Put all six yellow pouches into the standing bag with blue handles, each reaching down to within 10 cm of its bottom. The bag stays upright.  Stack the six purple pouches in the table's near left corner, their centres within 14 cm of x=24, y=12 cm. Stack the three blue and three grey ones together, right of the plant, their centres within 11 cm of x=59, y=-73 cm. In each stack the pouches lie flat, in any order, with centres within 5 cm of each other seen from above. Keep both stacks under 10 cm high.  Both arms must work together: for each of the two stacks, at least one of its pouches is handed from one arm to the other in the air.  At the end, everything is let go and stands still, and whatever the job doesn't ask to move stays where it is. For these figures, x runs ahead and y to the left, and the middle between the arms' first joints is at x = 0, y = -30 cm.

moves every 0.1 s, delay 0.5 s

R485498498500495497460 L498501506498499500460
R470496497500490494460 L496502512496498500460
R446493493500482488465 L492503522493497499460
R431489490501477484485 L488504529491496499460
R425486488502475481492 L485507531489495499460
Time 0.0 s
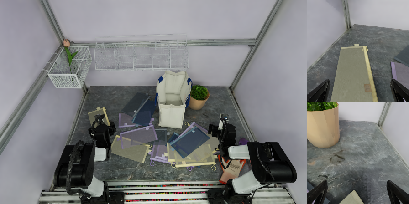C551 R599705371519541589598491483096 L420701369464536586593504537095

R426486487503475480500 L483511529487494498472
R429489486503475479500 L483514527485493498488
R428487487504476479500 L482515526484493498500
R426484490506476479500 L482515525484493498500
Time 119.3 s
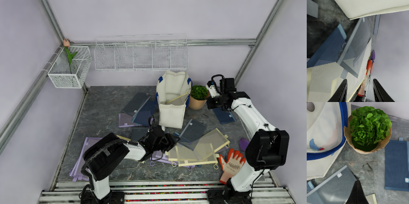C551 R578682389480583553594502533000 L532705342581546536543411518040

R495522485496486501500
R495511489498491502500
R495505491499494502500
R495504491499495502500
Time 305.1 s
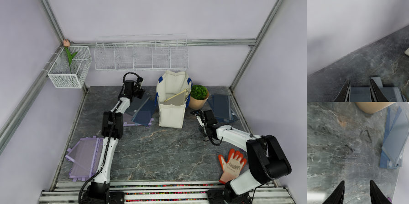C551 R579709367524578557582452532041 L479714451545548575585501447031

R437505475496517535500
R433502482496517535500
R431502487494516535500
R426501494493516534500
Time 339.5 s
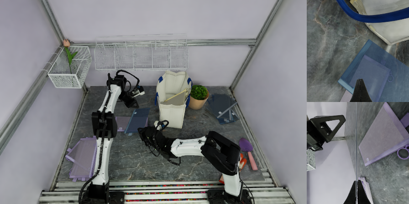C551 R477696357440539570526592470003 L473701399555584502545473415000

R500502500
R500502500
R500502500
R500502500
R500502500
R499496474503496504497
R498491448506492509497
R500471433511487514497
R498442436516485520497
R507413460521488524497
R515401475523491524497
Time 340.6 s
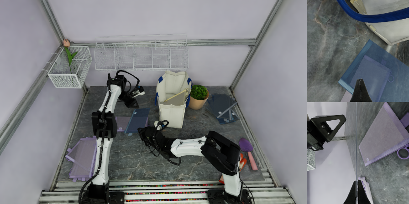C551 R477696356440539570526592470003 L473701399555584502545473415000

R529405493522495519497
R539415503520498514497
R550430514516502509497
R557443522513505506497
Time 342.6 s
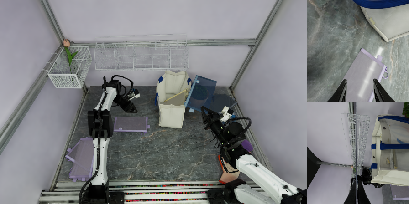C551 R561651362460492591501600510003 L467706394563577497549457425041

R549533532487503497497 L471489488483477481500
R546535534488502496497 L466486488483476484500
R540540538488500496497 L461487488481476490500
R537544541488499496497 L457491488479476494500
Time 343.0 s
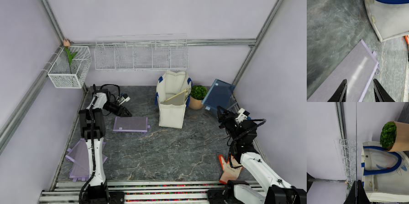C551 R584660369476502597503600498003 L459710388579562498551433445041

R529542541490497497497 L458499489479478498500
R522540539491496497497 L460508488479480501500
R514530531494496497497 L469514489482485502500
R509522525496496497497 L476517491485489503500
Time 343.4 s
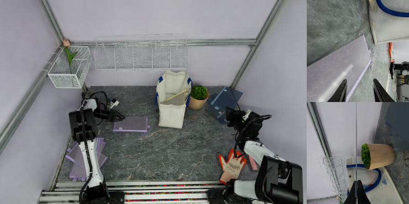C551 R603674379484520597502598480003 L448710382587549508549417472041

R504510515499497498497 L487512494490494503500
R502503509500497498497 L494508496493497502500
R501499504 L498505497495499501500
R501498504 L499503498497499501500
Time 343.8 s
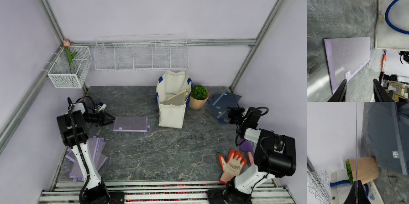C551 R612690391484534593502594466003 L434709378585549519550413499041

R500499504 L499503498
R500498504 L499503498
R501499503 L499501498
R501501501
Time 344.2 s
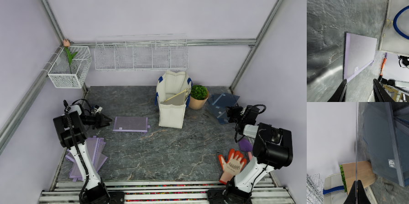C551 R614695395484537592504593464003 L430712377583552521551415510041

R501503500
R501502500
hold
hold
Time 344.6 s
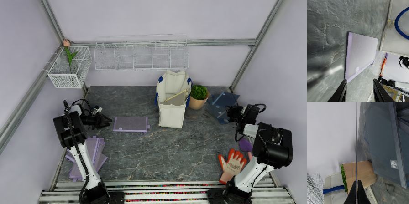C551 R613694396483536592505593465003 L430713377582553520552415512041

hold
hold
hold
R499509506
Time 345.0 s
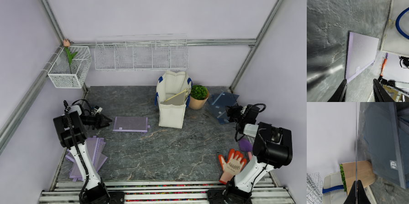C551 R614695396482536591506593464003 L430713377582554520552416512041

R498518511
R498520510
R499514506
R499501504502501499539
R499497503502501499539
R499507499494501498527
R499515495488501497500
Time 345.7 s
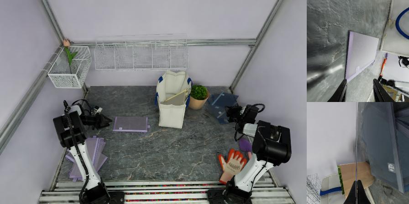C551 R614699397482538591505593463003 L430713376582554520552416513041

R499524492481501496500
R499530487476501495500
R500525476477501495500
R501519465479500496500
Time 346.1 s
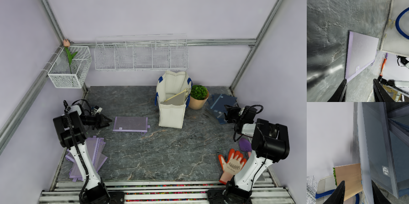C551 R614701398482538591505592462041 L430713376582554520552416513041

R502512457481500496500
R503503455483500496500
R505483457488501497500
R503469460491501498500
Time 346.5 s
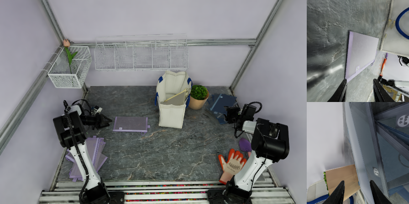C551 R615706397483551584508586449042 L430713376582554520552416513041

R474474463491495494460
R447485467490489490460
R426500466488484487480
R419510462486482485500
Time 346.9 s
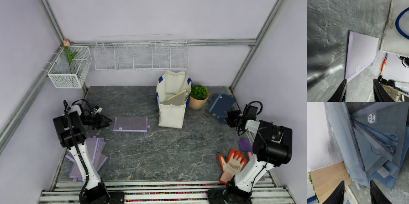C551 R616708388485565575511576436042 L430713376582554520552416513041

R428511458487483483500
R435508458489484482500
R439507457491484481500
R441508456492484480500
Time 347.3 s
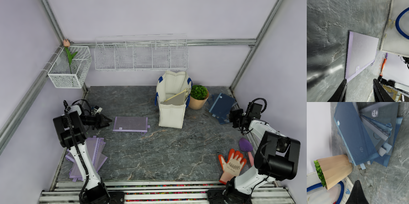C551 R609697381485568571521573435000 L430713376582554520552416513041

R443509454492483480500
R445509454493483480500
R447507455495482479500
R448503458497482479500
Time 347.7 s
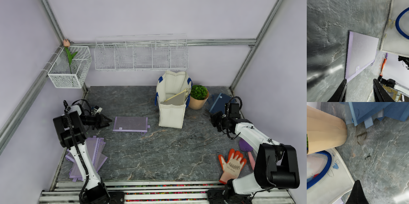C551 R581698372479577560547562437000 L430713376582554520552416513041

R446499464499481479500
R445500469500480478500
R445506475500479477500
R446507480501478476500
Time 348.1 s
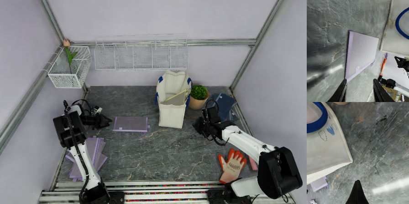C551 R556700359478584550571549449000 L430713376582554520552416513041

R446510491502477475500
R445511499502476475500
R448516513502475475500
R452520522502475475500
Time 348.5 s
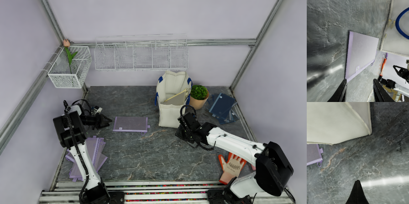C551 R532698348479587544589536472000 L430713376582554520552416513041

R463524536502475476500
R471527544501475477500
R485528546500477479500
R495528546500479481500
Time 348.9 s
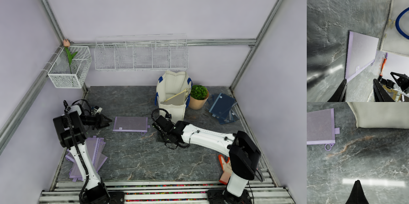C551 R508700347483590540598519499000 L430713376582554520552416513041

R505526534499483483500
R507523522498486486500
R508516506497490489500
R506511496497493492500
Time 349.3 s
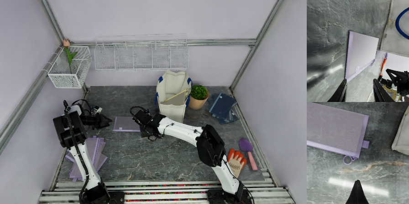C551 R488707360487591540597503524000 L430713376582554520552416513041

R506507491497496494500
R505506492497498495500
R505506493497500496500
R504506493498500496500
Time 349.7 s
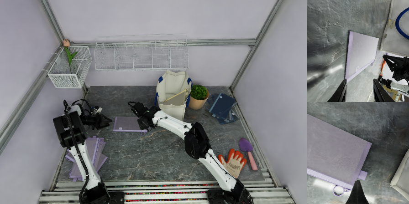C551 R487713376491591540592492538000 L430713376582554520552416513041

R504507493498500497500
R503508494498500497500
R503507496
R502506497
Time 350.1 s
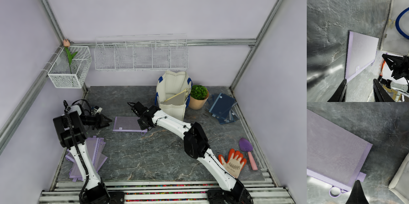C551 R487714376492592539590490542000 L430713376582554520552416513041

R501504498
hold
hold
hold
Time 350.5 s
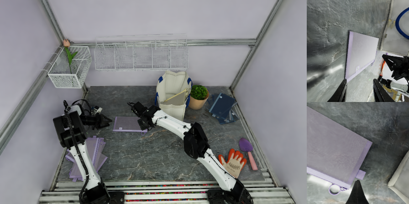C551 R488714375493592538590489543000 L430713376582554520552416513041

R501499501
R501499501
hold
R500497502
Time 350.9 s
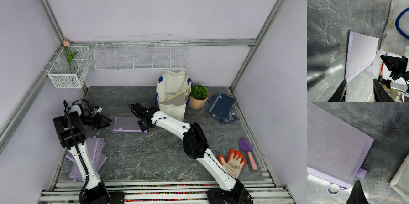C551 R488716374495593536589488543000 L430713376582554520552416513041

R499497502
R499497502
R499497502
R499497502
R499497501
R499497502
R499497501
R496504502
R493511502
R494514502500500500500
R495517501
R497515499
R497510499
R497507499
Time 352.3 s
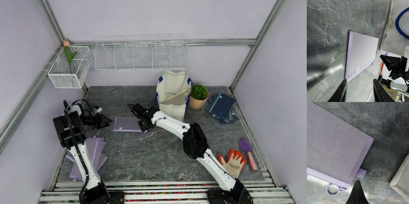C551 R488716374495593537589488543000 L430713376582554520552416513041

R498507499
R499507498
R499508498
R499509498498500498500
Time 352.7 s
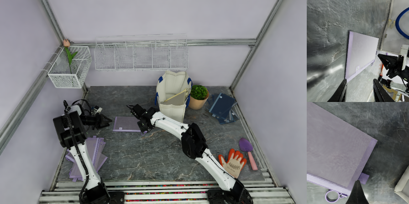C551 R487719374495593537589488543000 L430713376582554520552416513041

R500510498
R501511497
R504509495
R505514493
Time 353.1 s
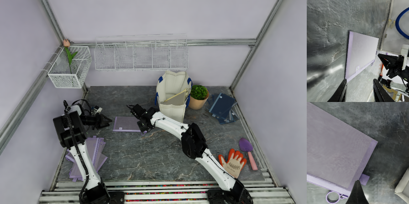C551 R487719375494593537590488543000 L430713376582554520552416512041

R507519490
R507518489497499498500
R507517489495499498500
R507517489494499497500
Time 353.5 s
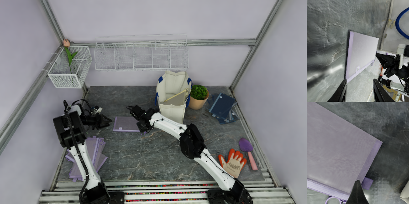C551 R486721375495593537589487543000 L430713376582554520552416512041

R507517489494499497500
R507517489494499497500
R507517489493499497500
R507517489493499498500
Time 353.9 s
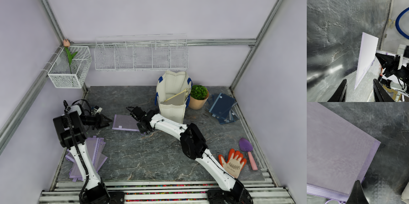C551 R486722375494591541590487542000 L430713376582554520552416512041

R507517489493499498500
R507517489494499497500 L504506500
R507517489494499497500 L507512500500501500500
R507517489494499497500 L510510501
R507517489493499498500 L512506504
R507517489493499498500 L521504507
R507517489493499498500 L530503509
R507517489494499497500 L534501510
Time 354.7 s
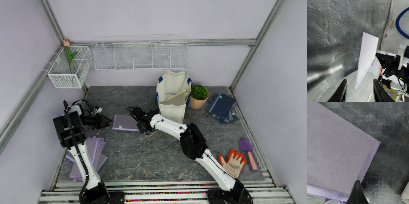C551 R486722375495591541590486542000 L430714376582554520552416512041

R507517489494499497500 L533499513
R507517489494499497500 L520498512501498499495
R507517489493499497500 L510498510501498499495
R507517489493499498500 L503498507
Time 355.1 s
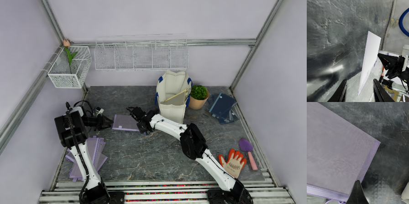C551 R486722375495591541590486542000 L433716376582554519552416512041

R507517489493499498500 L502498505
R507517489493499497500 L502498504
R508517489493499497500 L502498504
R507517489493499497500 L503491503500499497484
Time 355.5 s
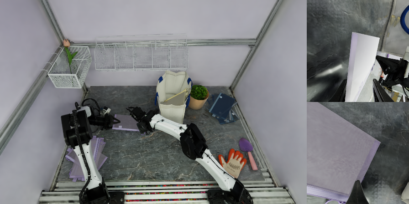C551 R486722375495591541590486542000 L442717378582554518553416512038

R507517489493499497500 L504484503501499494484
R504504494493499497500 L505474503503500490478
R500491498493499497500 L507465503504500487485
R506479495493499498500 L505464503504500488485
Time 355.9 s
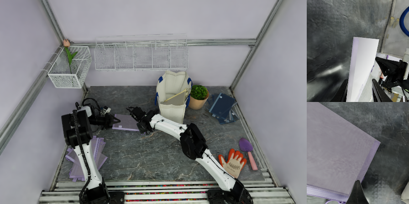C551 R486722375495591542590486542000 L442717379582554519552416512037

R516473488493499498500 L503475499501500491492
R530469481493499496500 L499488497499501497500
R532454483496499499500 L499490497
R527431476499497503540 L498480499
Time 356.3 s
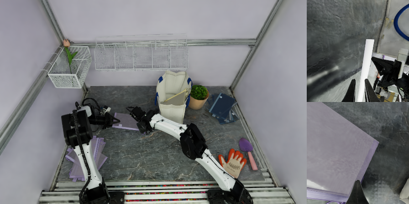C551 R486720376495591542590485541000 L444713379586547520546412511012

R523416470501496506540 L498471499
R525412463502495507540 L479469483505494497498
R529416458501495507540 L461470465509487496498
R537429453499494505540 L454474444510480492498
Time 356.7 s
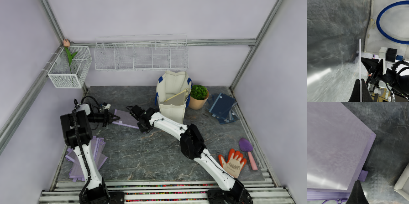C551 R489719372500593536589484543000 L445705380590539521538408509003

R545439452497493504530 L457479437511477490498
R559457457495494502514 L471483436512475490498
R569468463494495502506 L479484437513474490498
R577485471493496501500 L481487440511472492498
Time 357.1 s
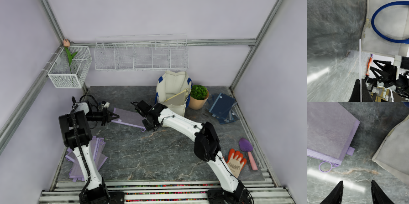C551 R498698365496593537589486543055 L443699377590537524536407509003

R581495480493498502500 L478489446510470494498
R579504484493497503500 L474494453506469497498
R574507488495497505500 L471497458503469498498
R571506491498496507500 L466500461499469499498
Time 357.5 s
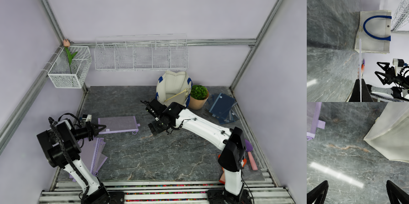C551 R511682351492593535587490548095 L430692355582526550522403513003

R569505493502495509500 L464502462497470500498
R568504493505494510500 L466506460493470500498
R566504492508494510500 L471510457490472499498
R558503491510493509500 L478515459487476498498
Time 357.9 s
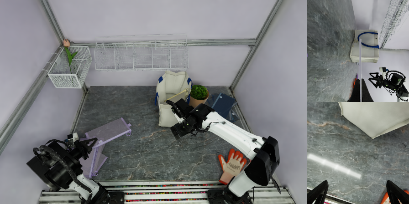C551 R539682345494596527589492545095 L422689336561517578512401512003

R550503490510492508500 L483518462485479497498
R534500491510491506500 L491518470486486496498
R522499492509491505500 L494517476487489495498
R506497495507491504500 L499514486491495494498
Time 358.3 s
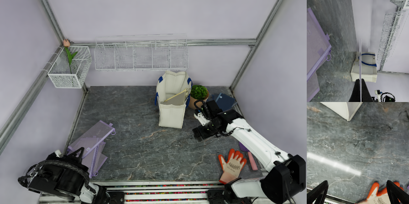C551 R567687343492596526592497539095 L408689323526518595509402516003

R497495497506491504500 L503511492494499495498
R493495499505493504500 L504509496496501495498
R493495498504495504500 L504508497497501496498
R494496497503496504500 L504507498497501496498
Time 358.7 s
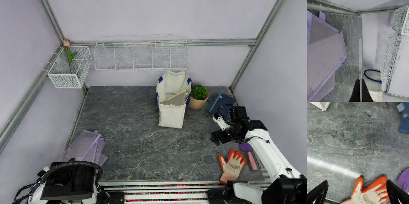C551 R587690340488594532593499536095 L400691312500528596505404528003

R495496497503497503500 L504507498497501496498
R496496497503498503500 L504506498498501496498
R497497498502498502500 L503504499499500497498
R498498499 L502502499
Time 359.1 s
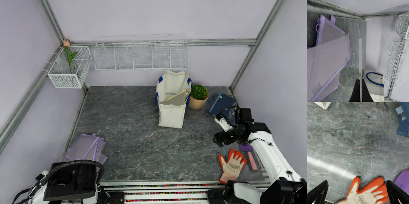C551 R588690340486593534591499540095 L399693309497532595503405532003

L502500500
hold
hold
hold
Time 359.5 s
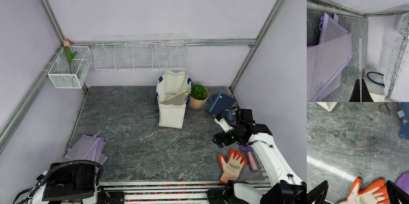C551 R587689339483592536590500543095 L399694309499534594501406534003

hold
hold
L501509503
L502519507
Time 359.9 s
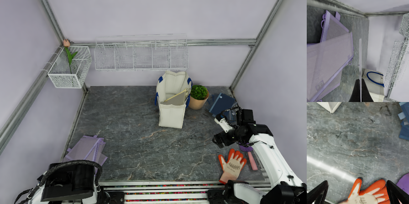C551 R586688339481591537590501544095 L400695309499535594500406535003

L501519506
L496514504
L492507502500499502540
L493505501499500501540
L496512501493500500525
L497519499486500500500
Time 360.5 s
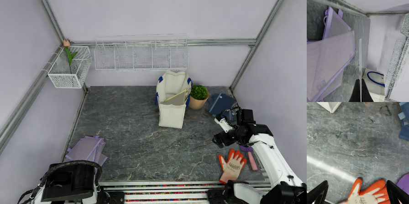C551 R586688339481591537590501544095 L402698309499535594498406535003

L497527497480500500500
L495531495476500501500
L493525483478499500500
L493517472480498500500
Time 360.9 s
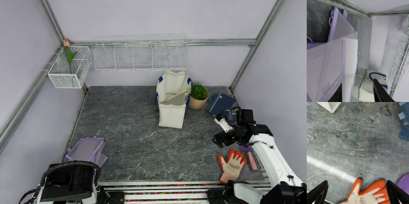C551 R586688339481591537590501544095 L401701310498536593499407536041

L492509463482498500500
L494504460483500501500
L499485465488503501500
L503467471492504500500
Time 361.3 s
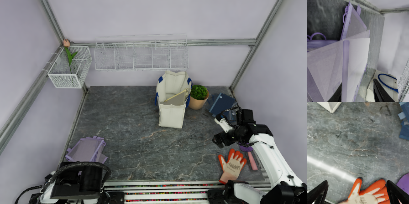C551 R586689339481591537590501544095 L403707309501551586501414551041

L504448478496505500535
L507438484498505500535
L510439490499505498538
L513444494500504496520
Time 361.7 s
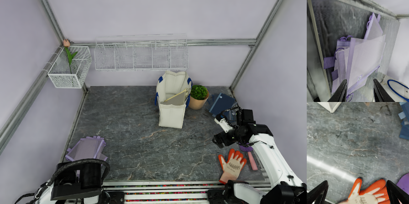C551 R586689339481591537590501544095 L400709299496565576497424565041

L513464498501503495510
L511481500501502495500
L509493501500502496500
L504496500
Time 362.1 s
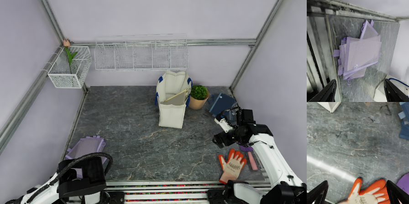C551 R586689339482591536590501544095 L398695291494569572500427569080

L501497499
L499497499
L498498499
L498498499
